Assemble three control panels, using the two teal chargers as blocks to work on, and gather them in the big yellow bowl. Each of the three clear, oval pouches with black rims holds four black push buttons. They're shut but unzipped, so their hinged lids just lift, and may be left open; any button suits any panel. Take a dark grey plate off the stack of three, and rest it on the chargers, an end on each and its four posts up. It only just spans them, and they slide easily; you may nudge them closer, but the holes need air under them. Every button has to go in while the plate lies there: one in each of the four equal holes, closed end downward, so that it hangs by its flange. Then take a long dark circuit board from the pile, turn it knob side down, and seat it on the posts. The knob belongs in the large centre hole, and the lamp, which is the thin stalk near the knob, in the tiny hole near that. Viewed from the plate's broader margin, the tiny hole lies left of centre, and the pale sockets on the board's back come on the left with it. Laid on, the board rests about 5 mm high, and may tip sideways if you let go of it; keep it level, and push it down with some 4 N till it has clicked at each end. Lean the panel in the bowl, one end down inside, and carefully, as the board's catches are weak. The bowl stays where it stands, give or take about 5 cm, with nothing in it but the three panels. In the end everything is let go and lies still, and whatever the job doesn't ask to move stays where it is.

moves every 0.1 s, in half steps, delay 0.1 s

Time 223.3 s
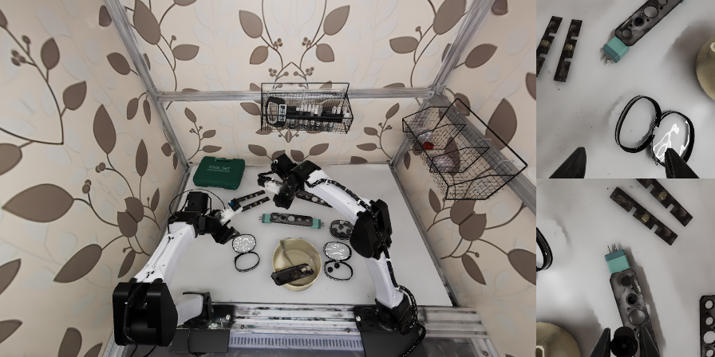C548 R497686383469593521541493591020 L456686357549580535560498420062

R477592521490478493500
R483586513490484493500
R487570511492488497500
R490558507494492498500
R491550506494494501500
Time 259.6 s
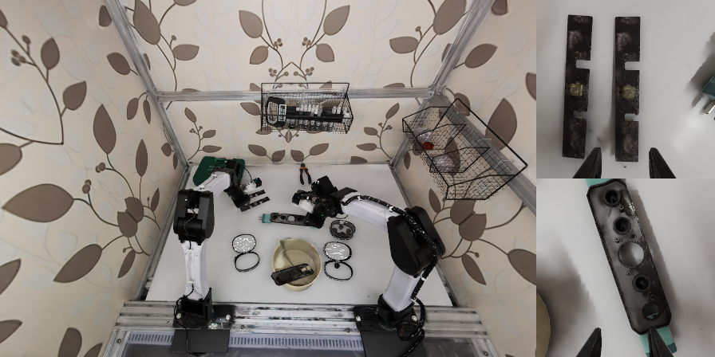C548 R527704372461589523549498587034 L462711403526595517549502413037

R532464464506560509500
R532460464507560510500
R533458465509560512500
R534462463507560510500
R537466463507562510500
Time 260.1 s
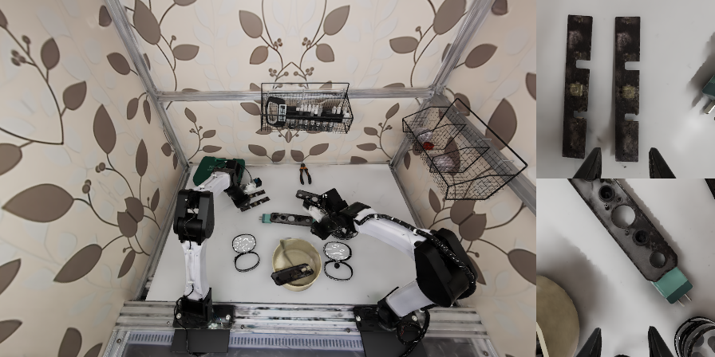C548 R535700360470589535577501564034 L462711403526595517549502413037

R537468460506562509500
R540474455504562508500
R543478455502564507500
R547488453502564507500
R550494452502564507500
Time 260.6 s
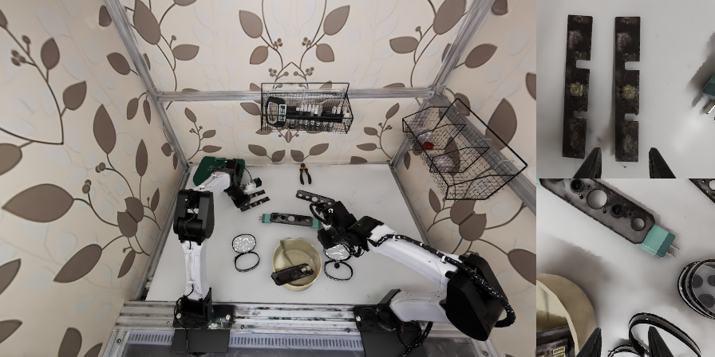C548 R541697350481588543594503535034 L462711403526595517549502413037

R550508452502566507500
R549516454502566507500
R545536459504562505500
R542546466505556506500
R536546474508548506500
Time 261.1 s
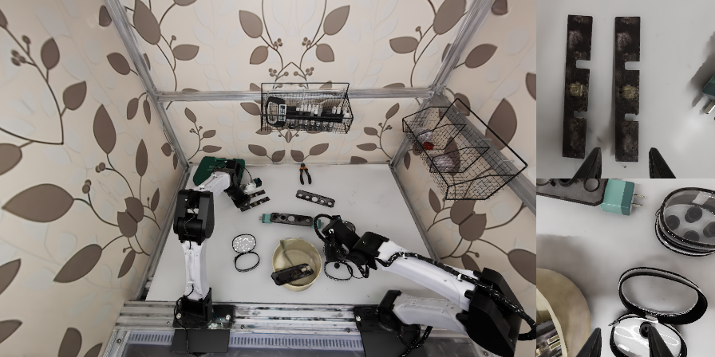C548 R548704339496590543600504503034 L462711403526595517549502413037

R522520494511536508500
R508510506514526508500
R503508512516518509500
R504516508512514507500
R506518505510512503500
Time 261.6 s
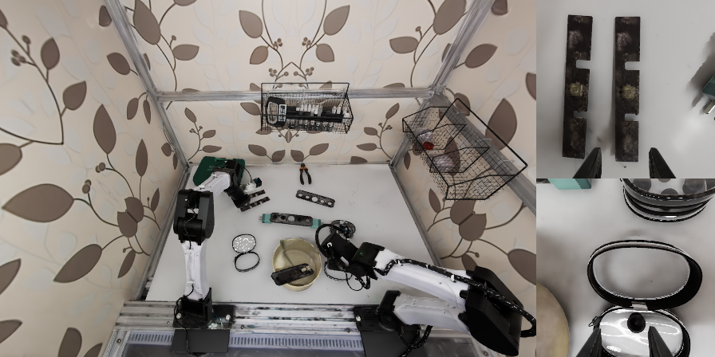C548 R552711335501590544599504489034 L462711403526595517549502413037

R501510508510510503500
R501508508510508503500
R503508510510508503500
R504510508510506503500
R502510507509506502500
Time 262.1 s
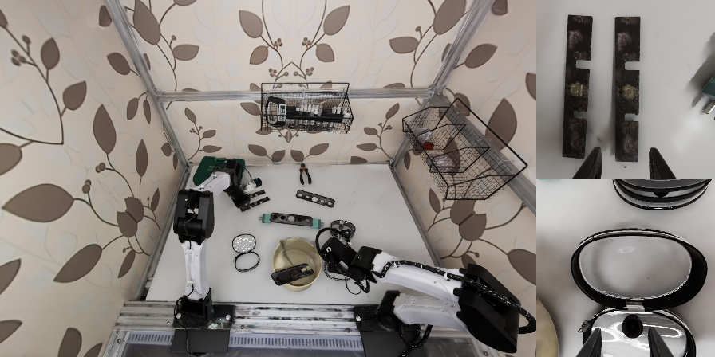C548 R552715334502590544599505485034 L462711403526595517549502413037

R501504508509506502500
R500498510509504502500
R502494511509504502500
R503494510509504502500
R503494510509504502500
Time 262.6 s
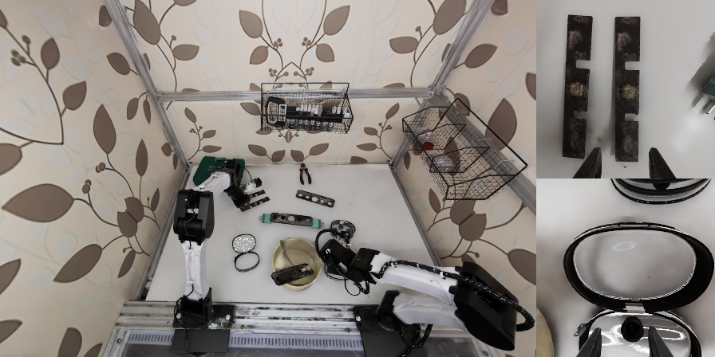C548 R552716334502590544599505484034 L462711403526595517549502413037

R504494508509504502500
R502494507507502500500
R501494506506502502500
R498494506
R499496502
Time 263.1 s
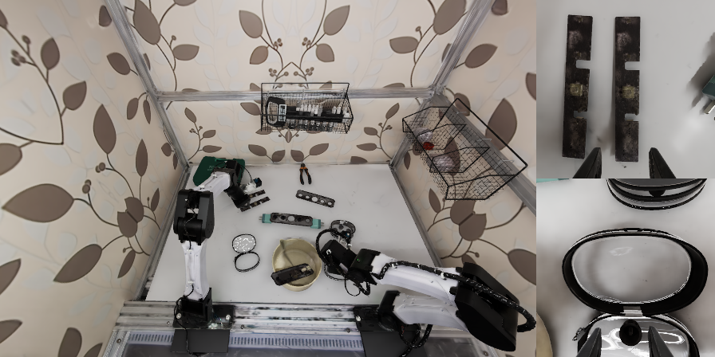C548 R553716335503588547598506483034 L462711403526595517549502413037

hold
hold
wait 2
R504510495496498495500
R506516492493500492500
R508516493493500492500
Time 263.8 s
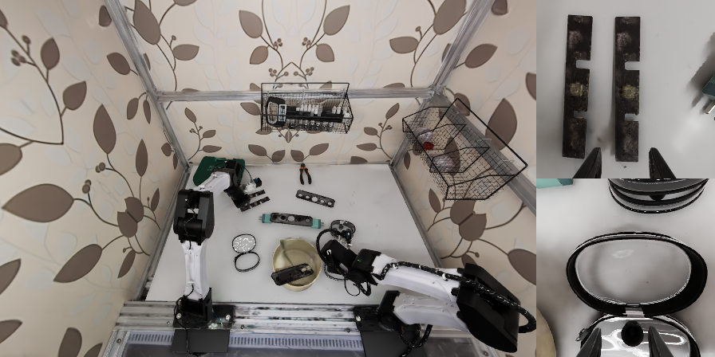C548 R553716335503588547598506483034 L462711403526595517549502413037

R509518492493500490500
R509518492493500490500
R510522490491500488500
R510522490491500488500
R509516492493500492500
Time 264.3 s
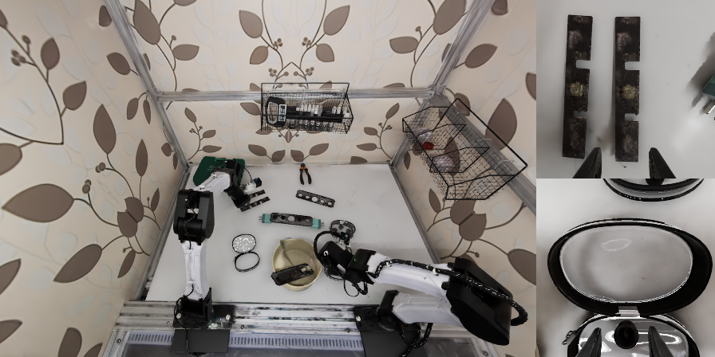C548 R554719334507590544598501483034 L462711403526595517549502413037

R506510495495500494500
R505506496
R505506496
R504504498
R504504498
R504504498
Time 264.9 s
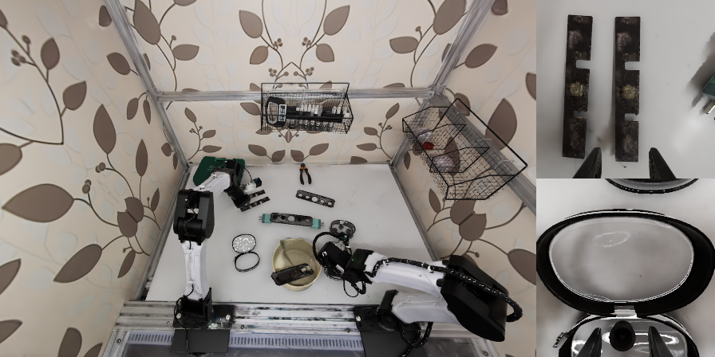C548 R554720333509590542598498483034 L462711403526595517549502413037

hold
hold
hold
R499498502500500500495
R497498500500500500495
R497498500500500500494
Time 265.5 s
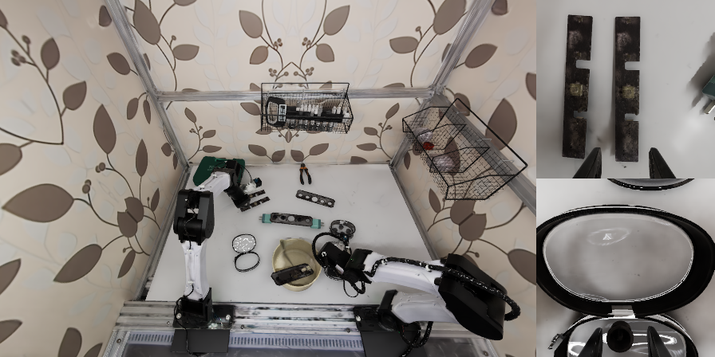C548 R555720333510590542598497483031 L462711403526595517549502413037

R496498502502500501494
R496496502502500501494
R498496503502500501494
R496496502502500501494
R499498502502500501494
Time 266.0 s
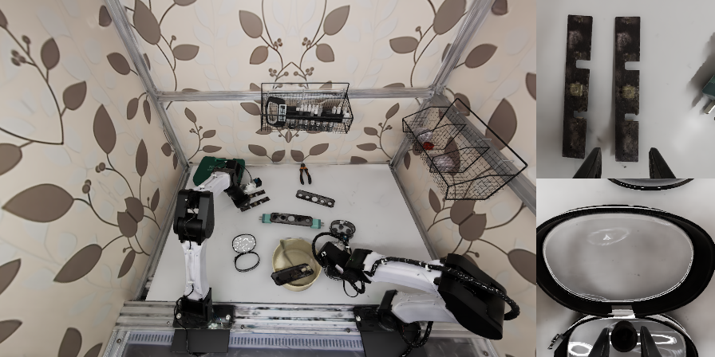C548 R555720333510590542598497483020 L462711403526595517549502413037

R500498500502500501494
R500500500500500500495
R500500500500500500495
R500476500507498508507
R500454500511498516500
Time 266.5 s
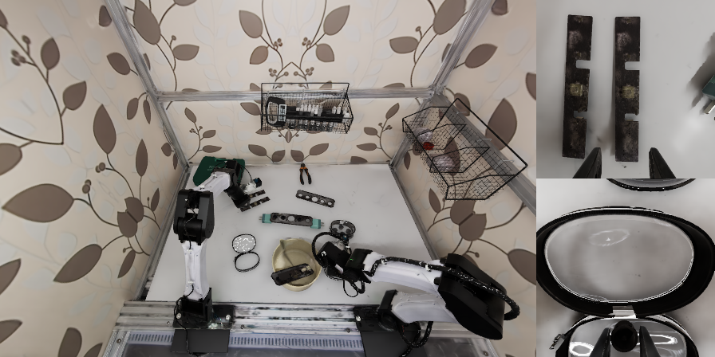C548 R555720333510590542598498483020 L462711403526595517549502413037

R494416511511488516500
R493396520507478508500
R484410535501462498500
R475436544498448493500
R474476543494438491500
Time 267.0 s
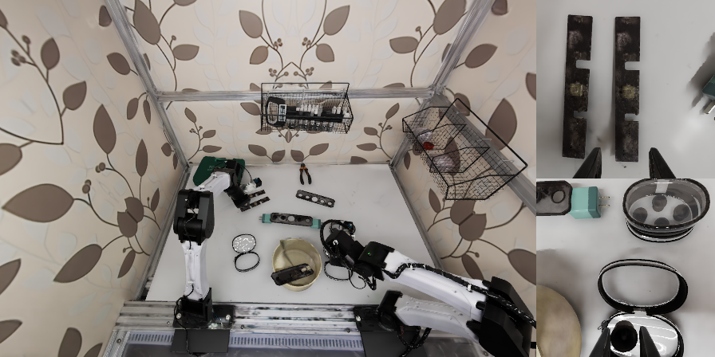C548 R552700341497585552599508493020 L462711403526595517549502413037

R465496544493432490500
R456502550496430495500
R446500557501428498500
R442498562503428502500
R441498563505428504500
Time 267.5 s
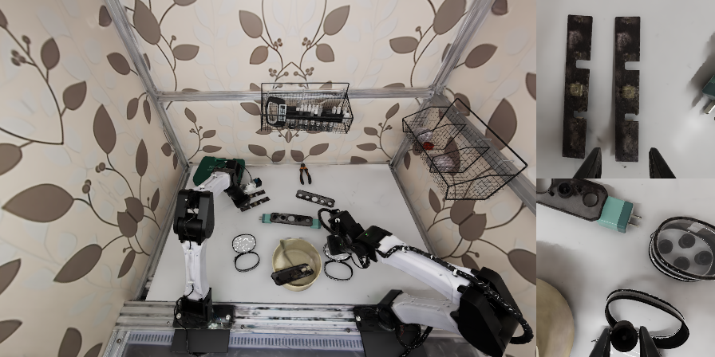C548 R549701349489589545597500523020 L462711403526595517549502413037

R443498564506428505500
R444498563507430508500
R445500561505430506500
R445500561505430506500
R446500560505430506500
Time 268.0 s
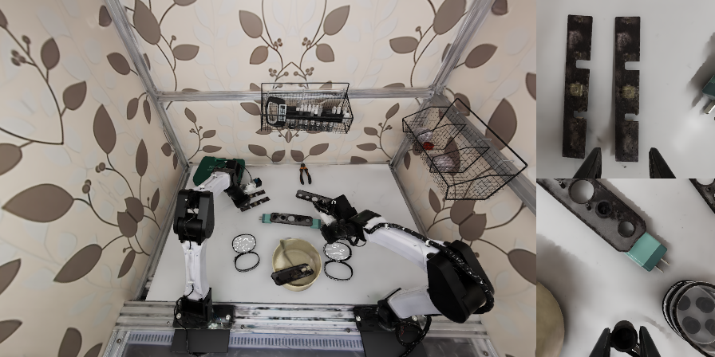C548 R543703361477590537583498556020 L462711403526595517549502413037

R449502559505430506500
R451504556505430506500
R453506550501430506500
R458510544499434504500
R461512536499440504500
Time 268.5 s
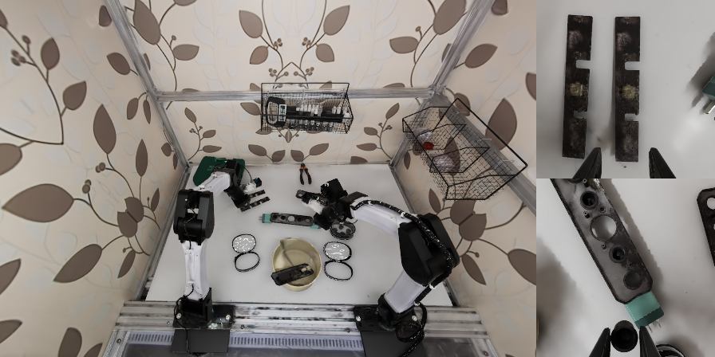C548 R535704376465590528554495584020 L462711403526595517549502413037

R469512522498450506500
R477520508495460506500
R482526501494470508500
R484528498494478508500
R487526498494484508500
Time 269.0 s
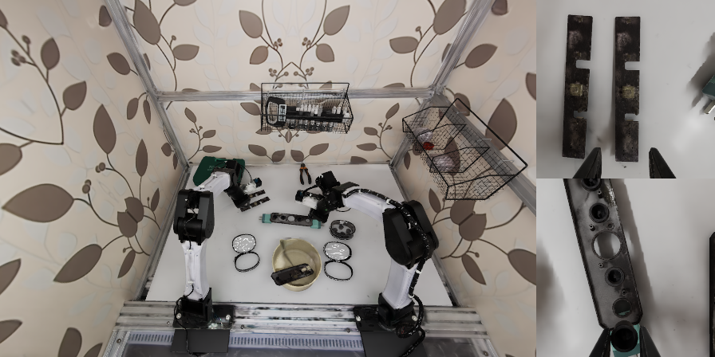C548 R532707380462590521537494593020 L462711403526595517549502413037

R486522502496486509500
R484518505497486510500
R484518508496488512500
R484518508496488512500
R485512507498490513500
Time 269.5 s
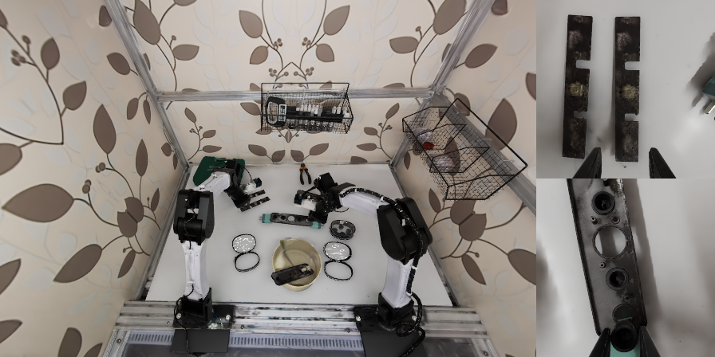C548 R531711380463591518532495595020 L462711403526595517549502413037

R486508502499492512500
R487504501499494512500
R488504499496494512500
R490504497496494512500
R488504496496494512500
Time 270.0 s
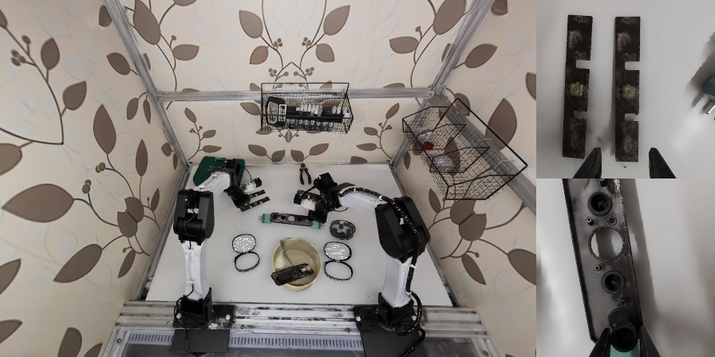C548 R531712381461590518531495595020 L462711403526595517549502413037

R490504497496496509500
R491506496495496506500
R495504496
hold
hold
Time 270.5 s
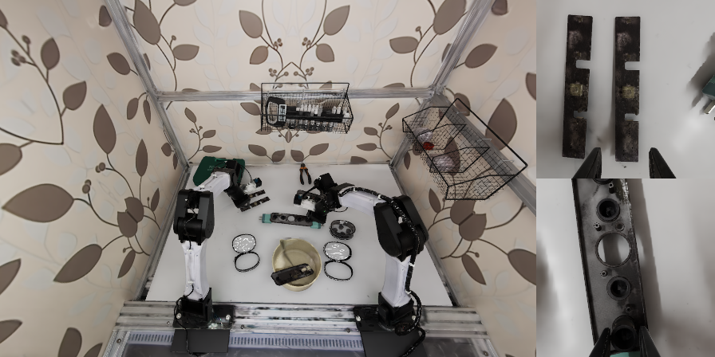C548 R530712381457589515529498596020 L462711403526595517549502413037

hold
hold
hold
hold
R503504500
R506510499498502496500
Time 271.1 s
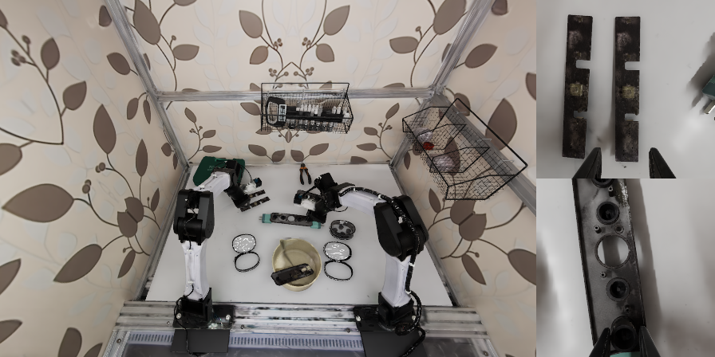C548 R529712381457589515528498596020 L462711403526595517549502413037

R507510498
R505512496
R505512496
R507512498
R505512496
R507512498
R505512496
R505512496
R505512496
R507510498
R504508498
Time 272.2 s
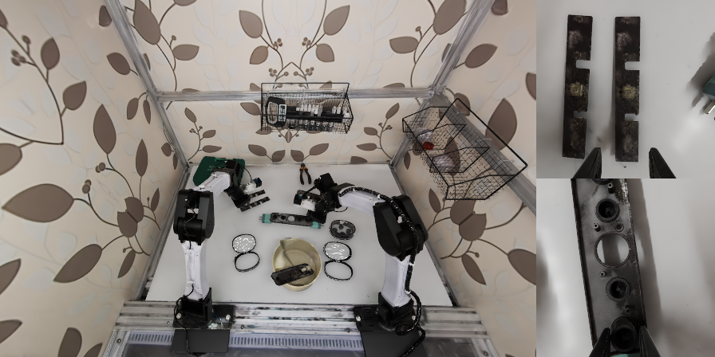C548 R530713381457589515529498596020 L462711403526595517549502413037

R503506500
hold
hold
hold
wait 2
R500500500498500499514
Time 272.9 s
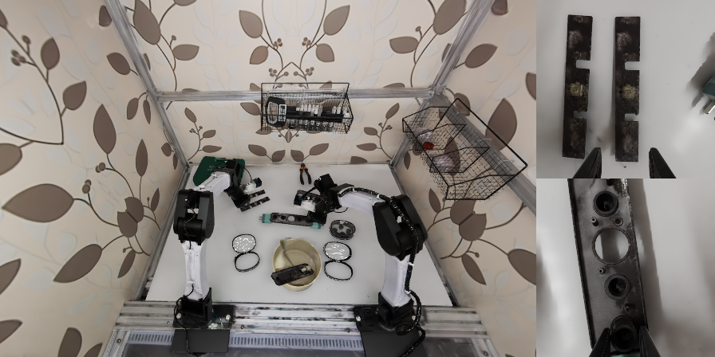C548 R530714381458590515529498596020 L462711403526595517549502413037

R498500499498500499508
hold
R500496500
R500494500
R499494502
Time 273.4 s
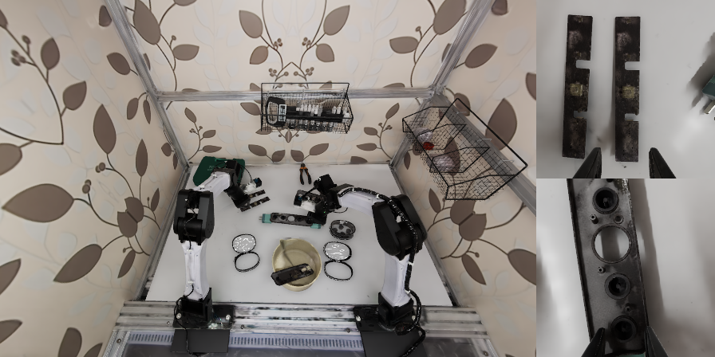C548 R530715380459590514529499596029 L462711403526595517549502413037

R499494502
R499464502508502506500
R500434503516504509500
R500434500516504509500
R511424481517512515500
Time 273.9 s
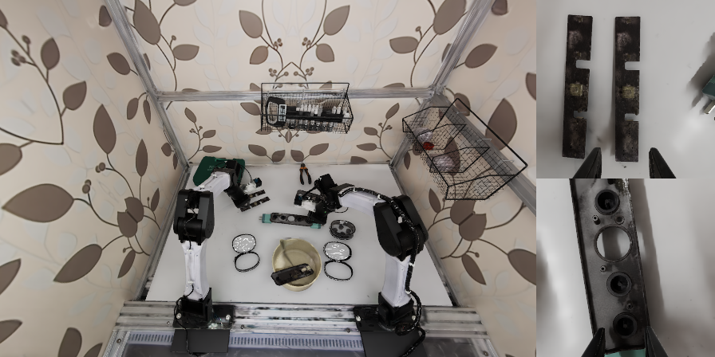C548 R531712380458590516530497595028 L462711403526595517549502413037

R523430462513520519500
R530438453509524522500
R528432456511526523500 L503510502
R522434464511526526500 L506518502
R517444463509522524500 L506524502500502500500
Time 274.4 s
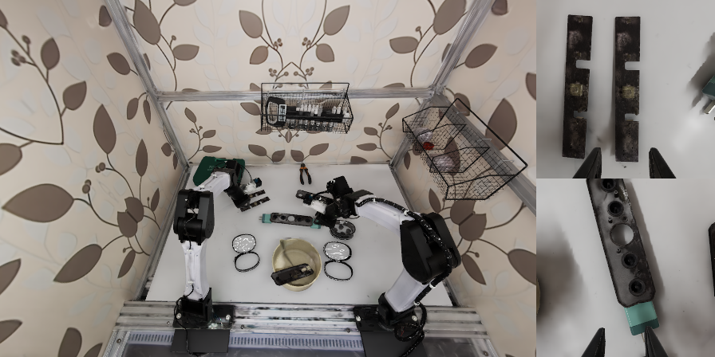C548 R536701372455585526542494590028 L462711403526595517549502413037

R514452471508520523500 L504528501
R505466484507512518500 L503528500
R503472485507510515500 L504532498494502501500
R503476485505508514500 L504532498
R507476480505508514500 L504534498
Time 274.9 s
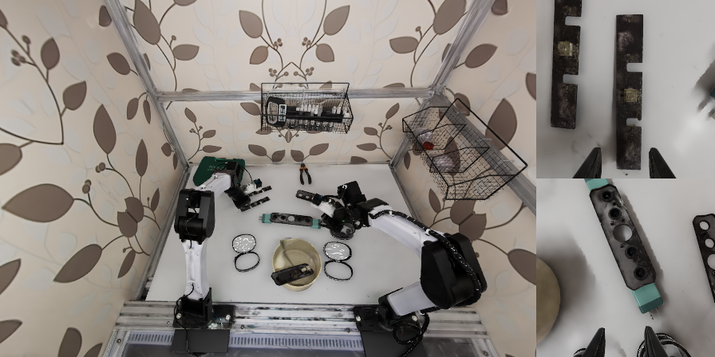C548 R540695367452581533553496585028 L462713403526595516549502413037

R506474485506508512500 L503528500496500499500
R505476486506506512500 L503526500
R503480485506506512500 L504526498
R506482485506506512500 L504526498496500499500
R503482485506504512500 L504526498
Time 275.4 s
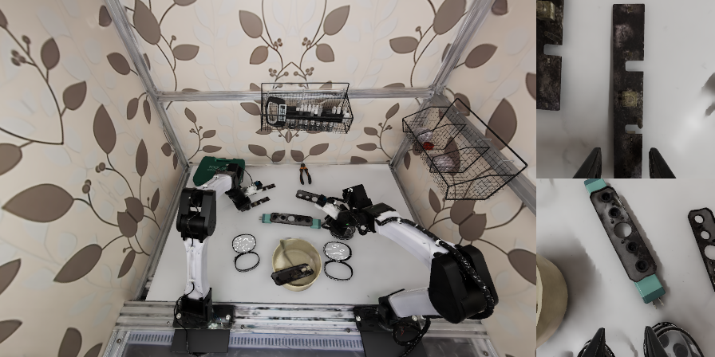C548 R542693364451579536557498582028 L462717403526595515549500413037

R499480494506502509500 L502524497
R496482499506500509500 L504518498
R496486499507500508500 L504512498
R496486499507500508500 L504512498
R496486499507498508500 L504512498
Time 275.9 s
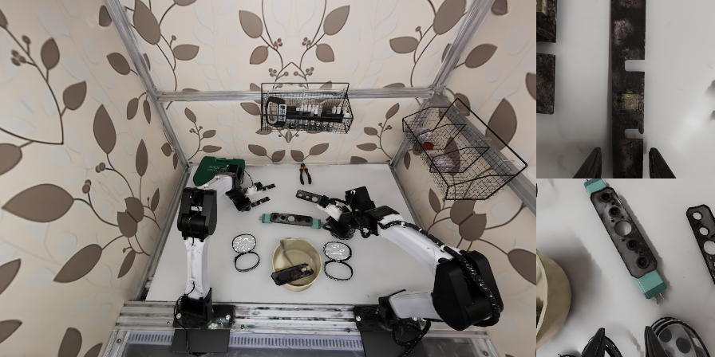C548 R543693363451579537559499581028 L462718403526596514549500413037

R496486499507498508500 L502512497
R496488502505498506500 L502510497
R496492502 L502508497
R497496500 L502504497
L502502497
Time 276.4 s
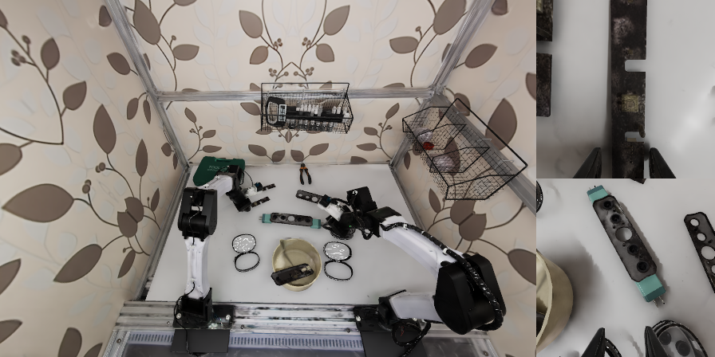C548 R542691363448576539559499581028 L462720403526596514549499413037

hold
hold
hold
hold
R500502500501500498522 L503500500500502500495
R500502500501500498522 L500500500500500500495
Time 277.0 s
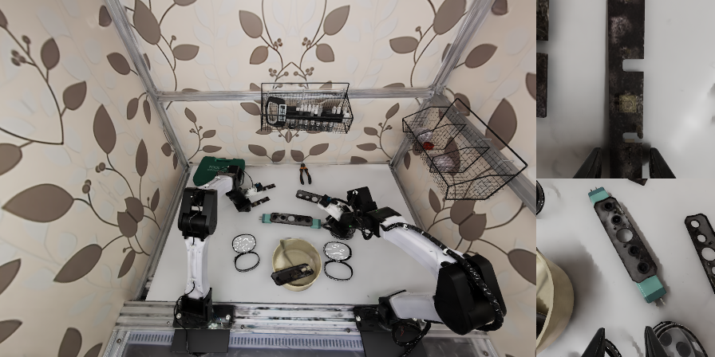C548 R542691363448576539559499581033 L462720403526596513549499413036

R500500500501500498512 L500500500500500500490
L500500500500500500490
L500500500500502500490
L500500500499502502490
L500500500499500502495
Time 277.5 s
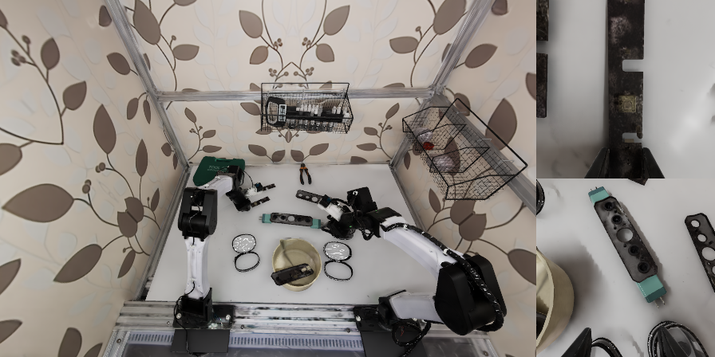C548 R542691363448576539559499581050 L462720403526596513549499413024

L500500500500500500495
L502470501504502501495
L503442502510502500505
L515420503522512494500
L526398505536522489500
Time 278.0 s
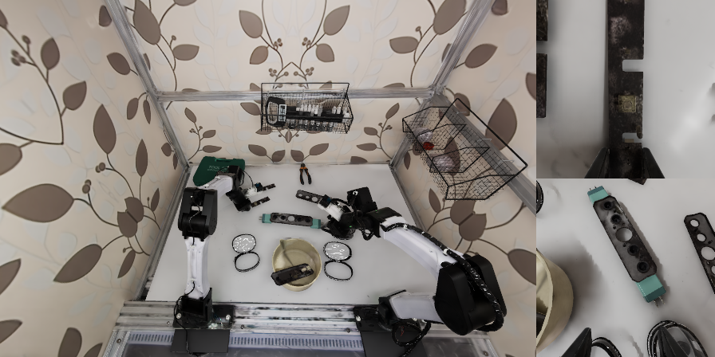C548 R542691363448576539559498581050 L462719402526596513548499412024

L534394508546530484500
L541402512551534481500
L543422516553536482500
L544434515553536482500
L545436516554536480500
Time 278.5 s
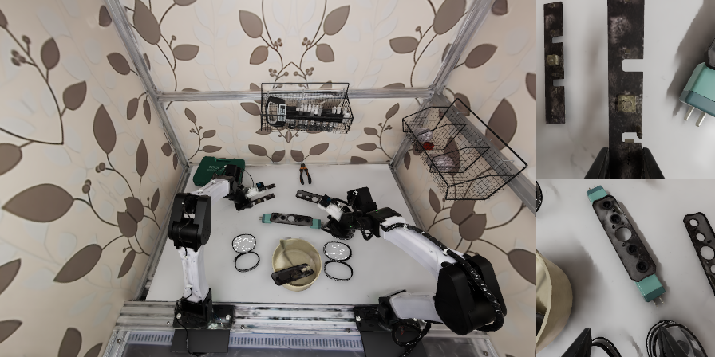C548 R542691363449576539559498581050 L468709399538589526532514406024

L546428519557538480500
R496496505492502507500 L546420522558538478500
R491494508487502515500 L547418520561538478500
R481490516475504527500 L549418518561538478500
R475492521464506536500 L549420514560538480500
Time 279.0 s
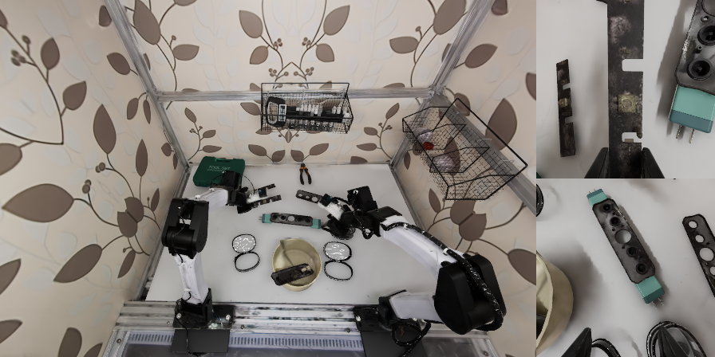C548 R542690364447575539560501580050 L474706398553578535516531406024

R470492520458506541500 L549418514561538478500
R468490516455506544500 L549416511561538478500
R467488515454506546500 L547414510561538478500
R467486515453506547500 L546412509561538478500
R467484515452506549500 L545412506561538478500
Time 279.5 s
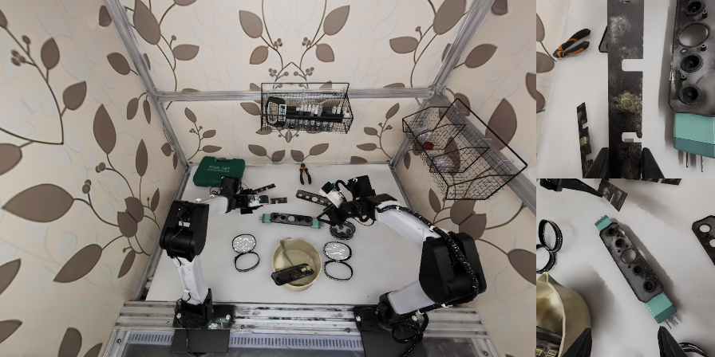C548 R537687371432568527561533572050 L483701398570560539500555416024

R467484515452506549500 L546414502561538478500
R467482515452504549500 L546416499559540477500
R467482518452504549500 L545422496558540478500
R467480521453506550500 L544428495557538477500
R471478523453506550500 L543442492554538480500
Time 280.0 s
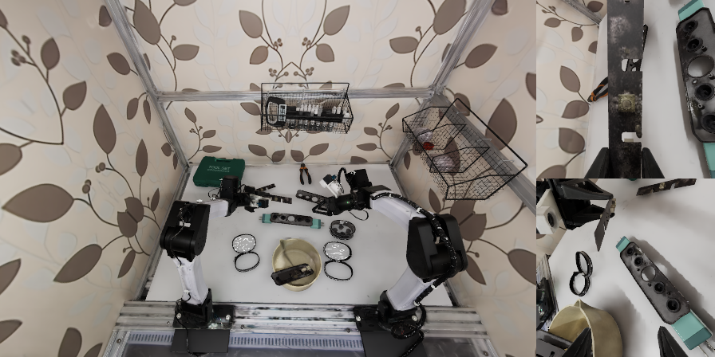C548 R533685376419555517554561558050 L489692398583541537492575434024

R471476526456506550500 L541452488551538481500
R472474531456506550500 L539450487551538481500
R472474531459504549500 L538446488553538479500
R471472533459504549500 L538442488553538479500
R471472533459504549500 L539438491554536480500
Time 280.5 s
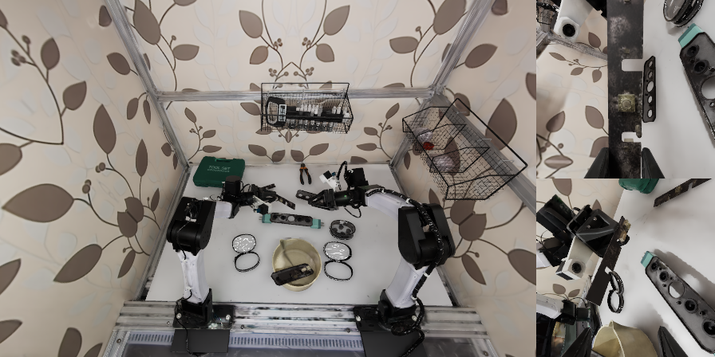C548 R527681382407534511536587534050 L497688395595522523489590458024

R472474531459504549500 L538434493557536480500
R472482524457502548500 L536434492557536480500
R471484523458502546500 L534440491554536480500
R477484515471498533500 L523450492542526484500
R473482503482496524500 L516458492532518487500
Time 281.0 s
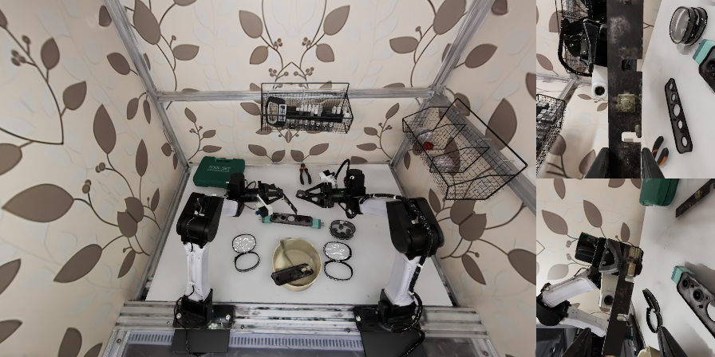C548 R523679389402511514512599509050 L504682394600507506494599485024

R472484494491496516500 L509464494524512491500
R472498491492496511500 L507466500520508493500
R473516493488496509500 L508470503516506495500
R478524496488498506500 L508474503514504495500
R480526497486500505500 L508478503512504494500
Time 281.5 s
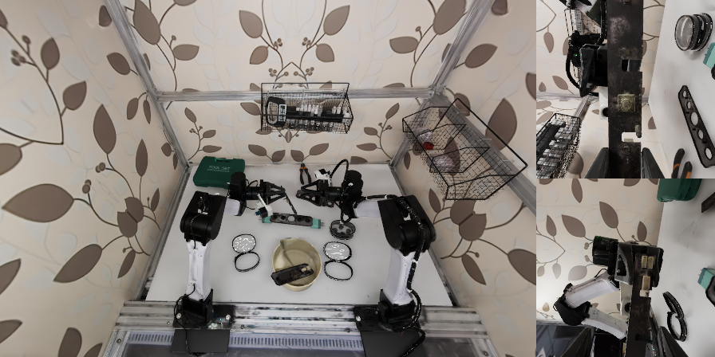C548 R519674388401504511504600507050 L506680392600504500496600494024

R478522496489502504500 L508480506512504494500
R482522497490502503500 L505480506511502496500
R490524500492502501500 L502480507508500496500
R495526504493502500500 L502478507507500498500
R498528503493502500500 L502480507507498498500
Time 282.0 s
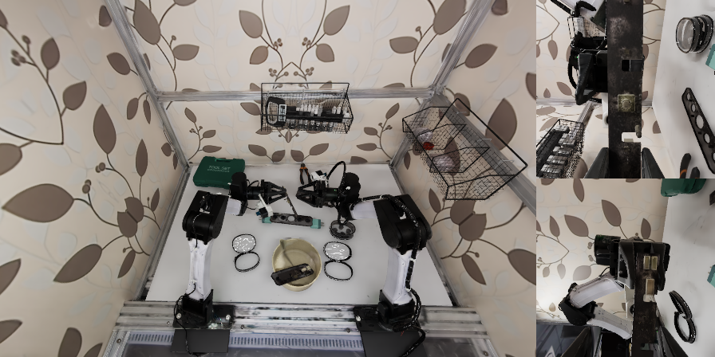C548 R516673387401501510502600504050 L507679392600502497498600497024

R498528503493502500500 L501482508
R498528503493502500500 L501486506
R496524502 L501488506
R497514500 L501490506
R498504499 L499492504
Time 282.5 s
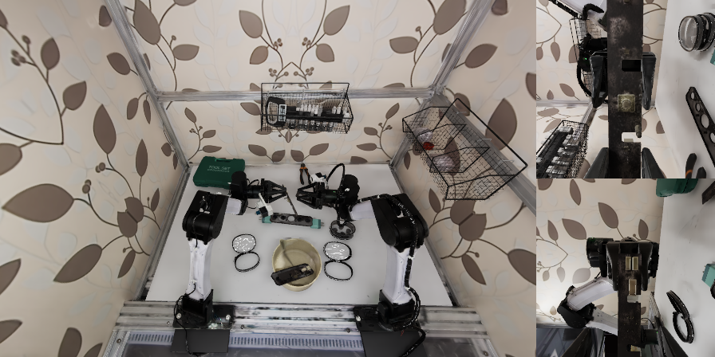C548 R516677388401502511502600500050 L507678392600501497499600499024

L500494503
L499494502
L499494502
L500496500
L500496500
L500496500
L500496500
L498496499
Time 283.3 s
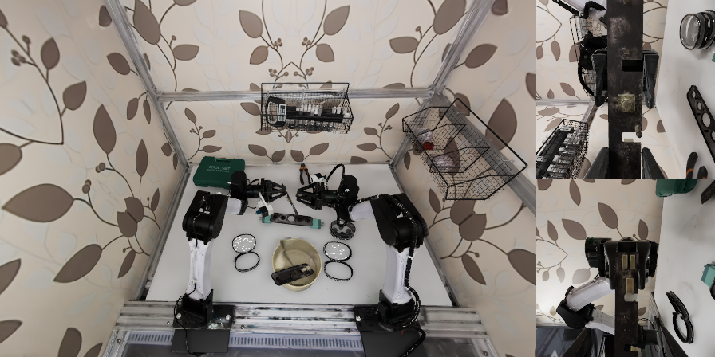C548 R516677388401502511502600501050 L507677393600501498499600500024

L498496499
L500496500
hold
L500496500
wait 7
R484500495
R472500491500502500500
R473500493
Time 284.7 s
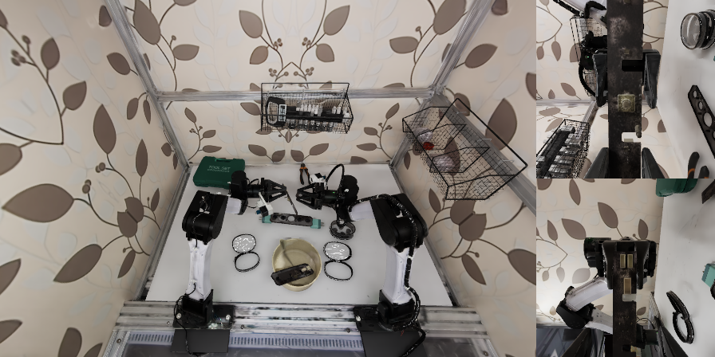C548 R515677387401502511502600501050 L507677393600501498499600500024

R476500495
R484496501
R484494501
R483494500
R483494500
